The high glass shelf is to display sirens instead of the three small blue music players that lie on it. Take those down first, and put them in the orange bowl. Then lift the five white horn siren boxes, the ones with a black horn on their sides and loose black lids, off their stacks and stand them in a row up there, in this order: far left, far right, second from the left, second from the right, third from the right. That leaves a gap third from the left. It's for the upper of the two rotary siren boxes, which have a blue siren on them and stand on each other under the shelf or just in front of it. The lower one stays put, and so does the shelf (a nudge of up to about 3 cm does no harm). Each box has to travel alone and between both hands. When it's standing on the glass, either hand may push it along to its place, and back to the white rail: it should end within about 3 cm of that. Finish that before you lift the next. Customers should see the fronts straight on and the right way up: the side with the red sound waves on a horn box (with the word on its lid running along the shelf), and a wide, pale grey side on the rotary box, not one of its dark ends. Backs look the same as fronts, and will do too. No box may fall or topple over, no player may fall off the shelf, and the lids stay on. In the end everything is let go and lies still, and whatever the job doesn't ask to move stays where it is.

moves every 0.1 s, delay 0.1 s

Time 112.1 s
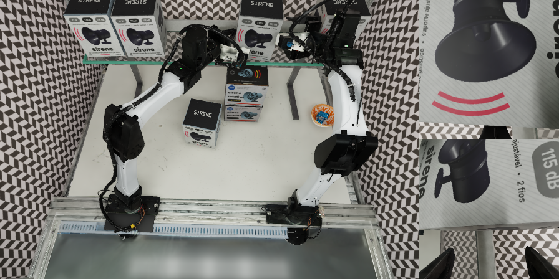C563 R560627411446528579515410541058 L518635417565503576496600500000

R502478461502529517460 L471488465501505496500
R493484467501529519463 L471488464501505496500
R484490475501528522472 L473494465501505497500
R482491481502529523494 L475500466500506497500
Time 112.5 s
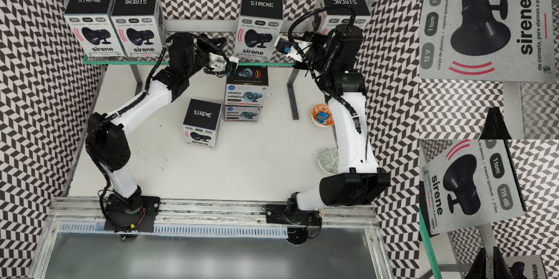C563 R555621397462521590537414535000 L509634408567502574498600499000

R477493488503529525500 L474504468499506498540
R474493492504529526500 L474506469499506498540
R471494497505529528500 L475507470500506497540
R470496500505530529500 L476509470500506497537
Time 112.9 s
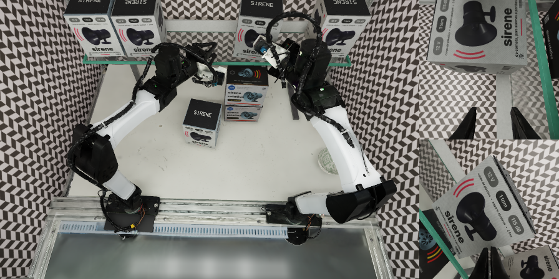C563 R539621392476515596559424527000 L500638401570504571498600496046

R463501506505530530500 L475515471500507498530
R456509510504530531500 L473519472500507498513
R453510514505529530500 L472523474500506499500
R456505514507528531500 L473525475499506499500
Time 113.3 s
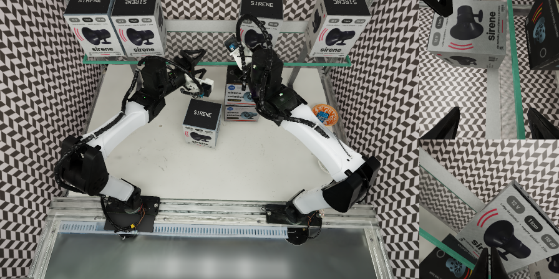C563 R519627394493512599578439513000 L491646395573506568498600494076

R469500517509526530500 L476523476500505499500
R479499519510524528500 L478521478500505499500
R491500524509522526500 L481518479500505498500
R497502528509520525500 L483516480501505498500
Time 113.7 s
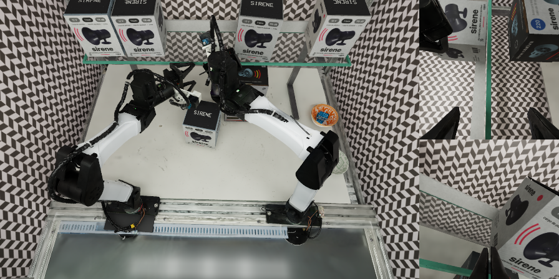C563 R508631402512507599590458492000 L483655390574508567497600491076

R505505535509518523500 L484517481500505499500
R513508542508517521500 L484519481500504499500
R521509545507516518500 L485517482500504499500
R523509544507514516500 L486516482500504499500
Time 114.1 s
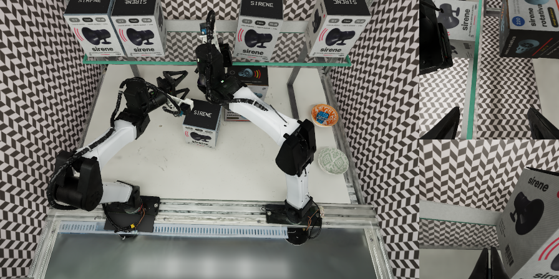C563 R509634415526504596594477475000 L477662387575508565498599490076

R520507532506510512500 L489512483502504499500
R516505523506507510500 L491509484503505499500
R523502513505506507500 L490516483503505500500
R531498508504505506500 L488523483502505500500
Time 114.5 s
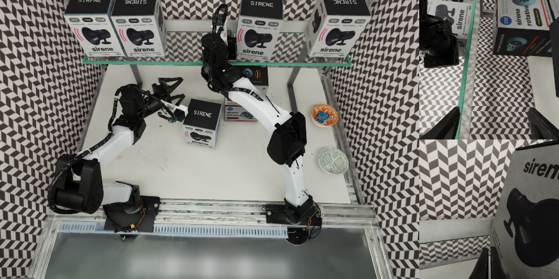C563 R516636424534503594593486466000 L473666385577508564498600490076

R537499506503504504500 L486535482501504501500
R540498502502502502500 L486541482501504501500
R544489499504501503500 L489546484500504502500
R546482497505501504500 L492549486499505502500
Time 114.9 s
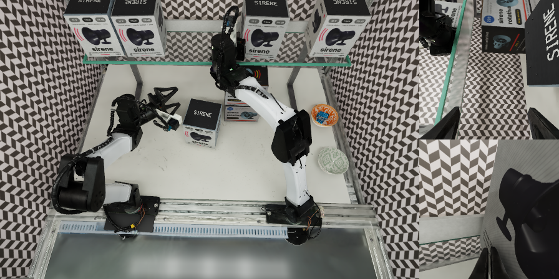C563 R524641427536505593592485465000 L469676382577509563498599488076

R548481497505501503500 L496550487498505503500
R547484498505501503500 L498551488498504503500
R543487497504501502500 L501550488497504503500
R540489498504501502500 L503549489496503502500
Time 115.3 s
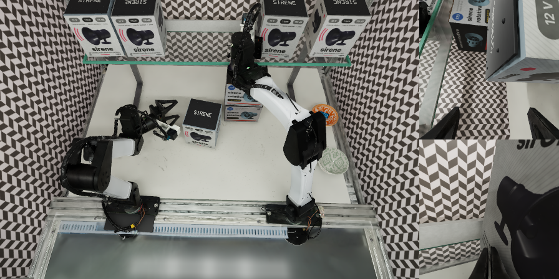C563 R540639428537505593592487464000 L467696380579516560495598480076

R528490497503500501500 L503539490497503502500
R518491496503499501500 L503530491497503502500
R510491495503499501500 L502515491
R505491494503499501500 L502508491
